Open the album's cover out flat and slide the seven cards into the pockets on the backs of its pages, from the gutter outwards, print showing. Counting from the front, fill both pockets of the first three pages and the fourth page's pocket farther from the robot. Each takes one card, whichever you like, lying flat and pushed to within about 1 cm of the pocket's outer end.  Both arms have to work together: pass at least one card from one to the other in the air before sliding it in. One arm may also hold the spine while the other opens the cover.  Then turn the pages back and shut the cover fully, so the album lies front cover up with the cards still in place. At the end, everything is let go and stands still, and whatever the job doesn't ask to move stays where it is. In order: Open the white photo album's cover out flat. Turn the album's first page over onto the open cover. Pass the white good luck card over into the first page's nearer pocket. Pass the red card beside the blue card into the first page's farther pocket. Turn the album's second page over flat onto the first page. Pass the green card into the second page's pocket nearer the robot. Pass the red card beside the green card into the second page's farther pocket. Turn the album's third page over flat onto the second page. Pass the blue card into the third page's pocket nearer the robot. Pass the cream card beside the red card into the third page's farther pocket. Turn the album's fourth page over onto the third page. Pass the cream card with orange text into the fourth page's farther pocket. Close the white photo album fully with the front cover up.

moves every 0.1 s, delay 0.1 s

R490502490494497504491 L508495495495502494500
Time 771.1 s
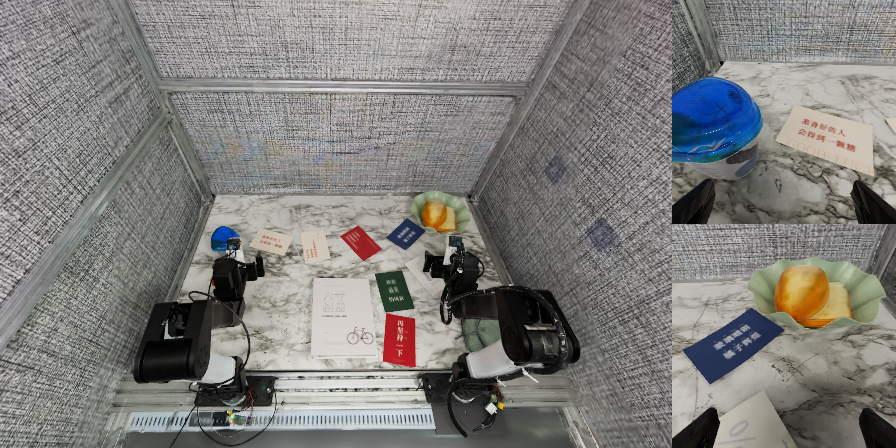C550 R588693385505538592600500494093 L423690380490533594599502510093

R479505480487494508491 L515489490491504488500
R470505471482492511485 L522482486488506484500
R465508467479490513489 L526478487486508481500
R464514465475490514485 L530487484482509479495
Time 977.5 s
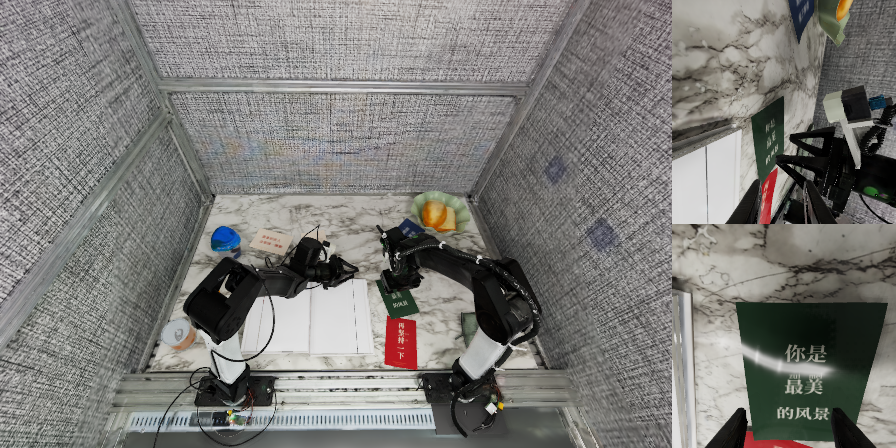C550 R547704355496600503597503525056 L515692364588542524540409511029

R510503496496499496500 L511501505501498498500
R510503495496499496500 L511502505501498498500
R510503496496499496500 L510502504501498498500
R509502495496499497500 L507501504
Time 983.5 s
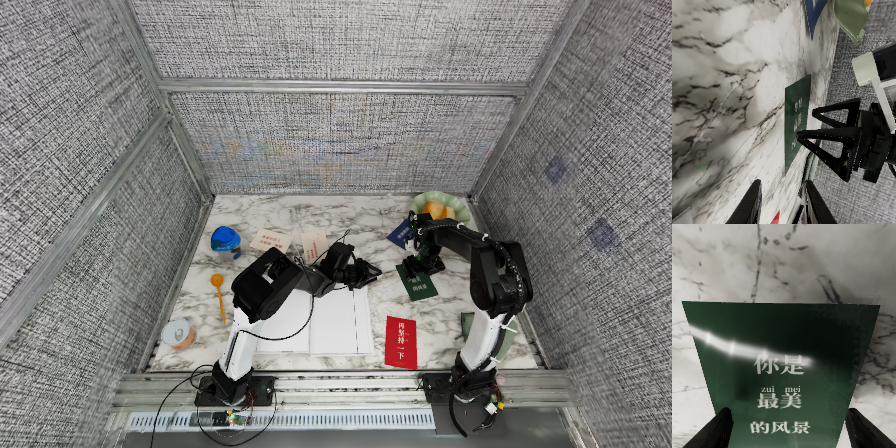C550 R571709371502600498596499527075 L536704369588542522541409511029

R489485499503500499517 L509490509502497497500
R490486500504501500509 L508489508503497497500
R492487500504501500500 L508488508503498497500
R495488501503502501500 L507488508503498496500
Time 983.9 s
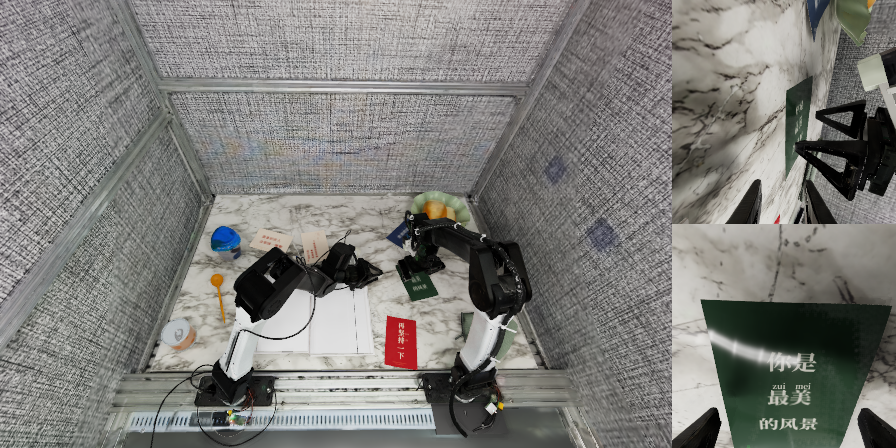C550 R569708370503600498596498528091 L536704369588543523541410512029

R496489500503501501500 L507488508502498496500
R496490500503501501500 L506490507502498497500
R496490500503501501500 L504493504
R496492500 L502497502
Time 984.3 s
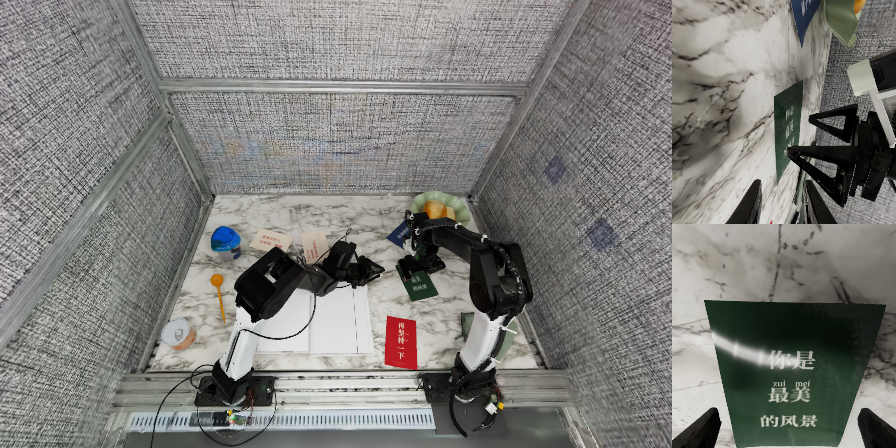C550 R569707371503600500596497527091 L538702371588540525538408510029

R497495499
R498499499
hold
hold
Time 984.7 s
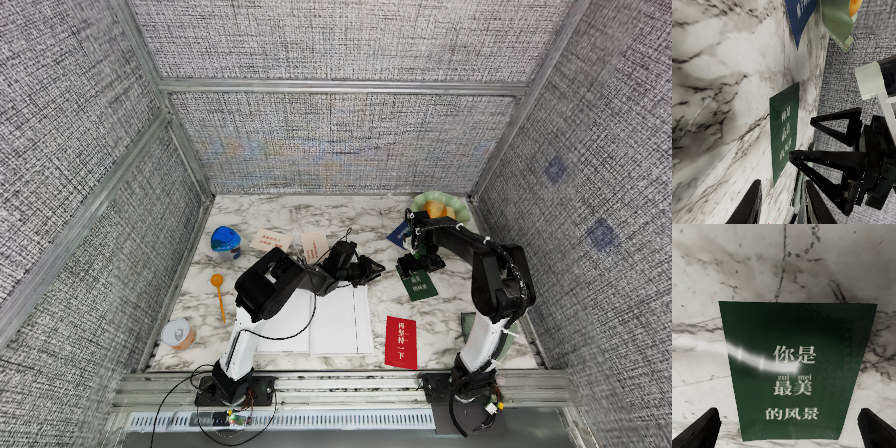C550 R568705371503600501596497527091 L538701371588539526538408510029

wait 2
R497505498499501500500 L498500499499501502500
R495510496499502500500 L496499499499502504500
R495513496 L496499499499502504500
R497516496 L496499498499502503500
R500518498 L497497497500502502500
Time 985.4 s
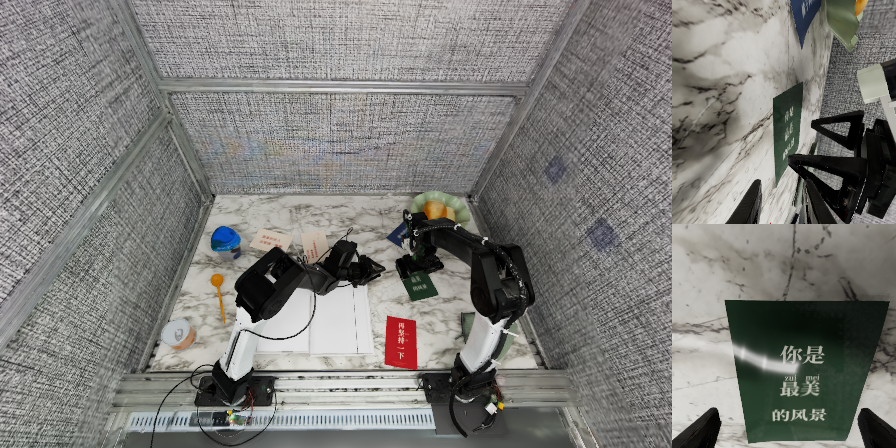C550 R566707369503600501597497526091 L538703371587542525540409512029

R500519500 L498496497
R500520500 L498494498
R500521500 L498494498
R501522496497500500500 L499493498
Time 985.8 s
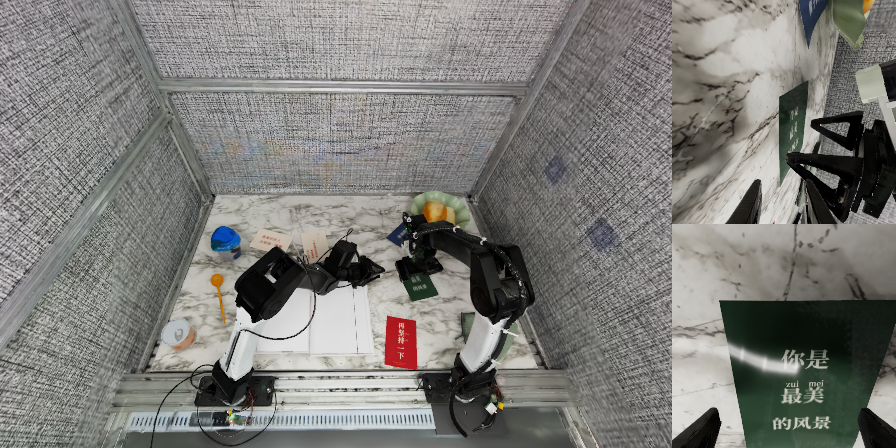C550 R566709370502600502597497525091 L538704370587544524542410512029

R502523493496500500500 L499492499
R502520494496500500500 L500491500
R502516495496500500500 L500492500
R501514497497500500500 L499495501
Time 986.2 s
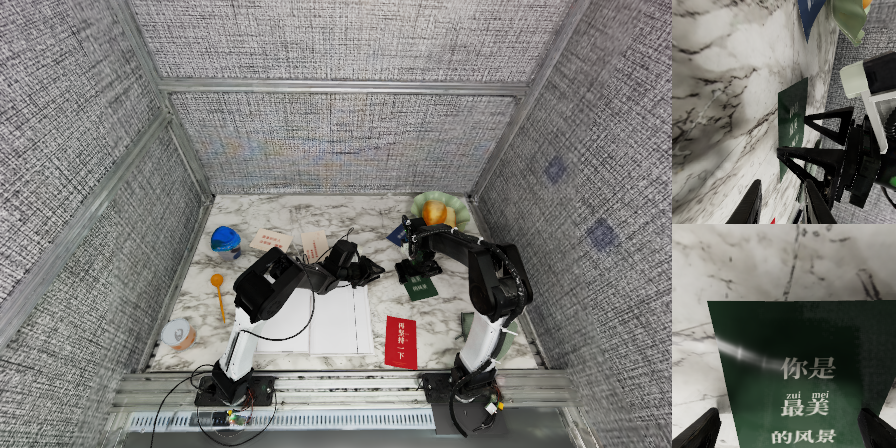C550 R567711369503600501597497525091 L538702370587543523542410511029

R501512497 L499499501
R502512497497500500495
R503512497497500500495 L499502501
R503511497497500500495 L499502501
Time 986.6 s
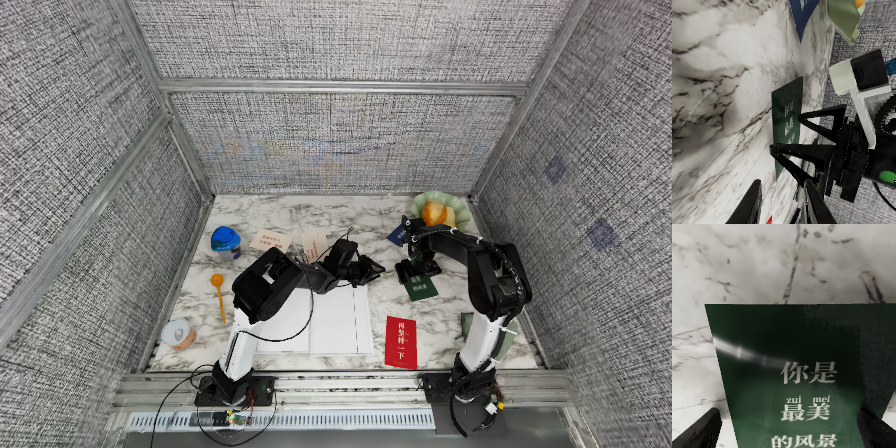C550 R566712369502600501597497525087 L538701370588543523541410510029

R502509497497500500495 L499502501
R501508496497500500495
R501508496497500501495
R500508496496500503495 L504504501
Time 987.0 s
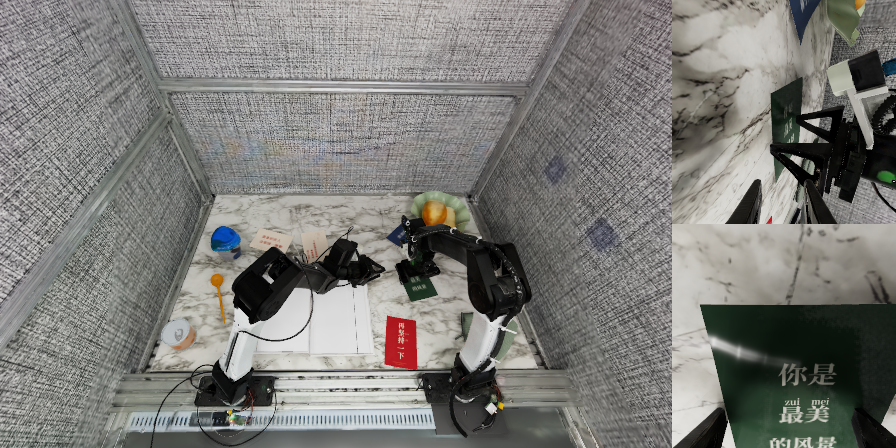C550 R566712369502600501597498525082 L538701370588543523541410510029

R499507495496500505495 L509505502
R499507494495500507495 L514508503
R498506494494500510495 L518512504
R499505493493500512495 L518520504
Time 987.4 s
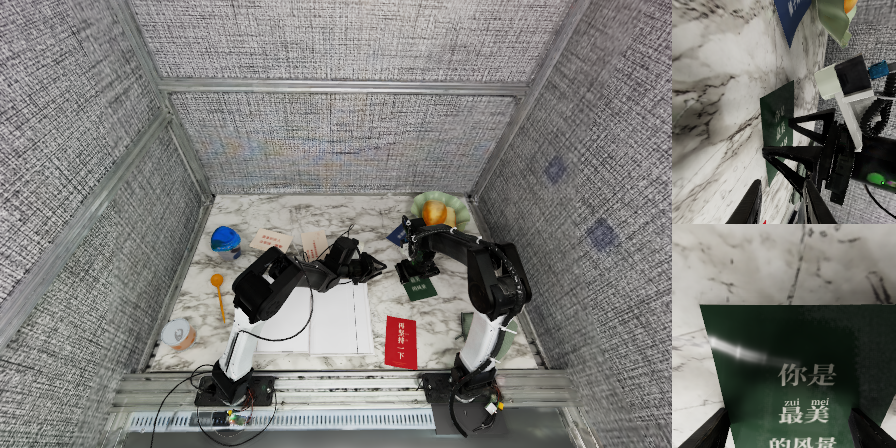C550 R566712369499600500597501525078 L540699373588540524539408508029

R499506492492499513495 L519525501497499502500
R500505491492499513495 L519524500497499502500
R500506491492499513495 L517521500497499502500
R500507491492499511495 L513518501498499502500
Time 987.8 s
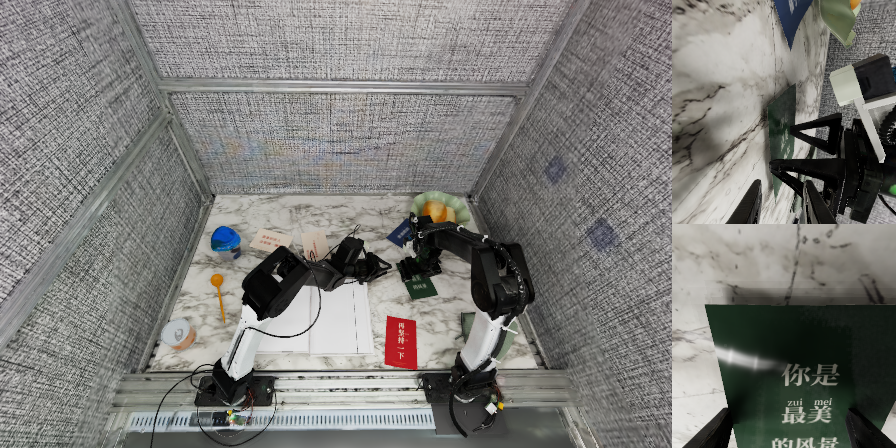C550 R566710370490599498597510524074 L544702373588541523540409508029

R500507491492498510495 L511517501498498502500
R500507491493498510495 L510519500497498502500
R501506492493498510509 L511521499497498502500
R501508492493498508495 L509521498497499503500
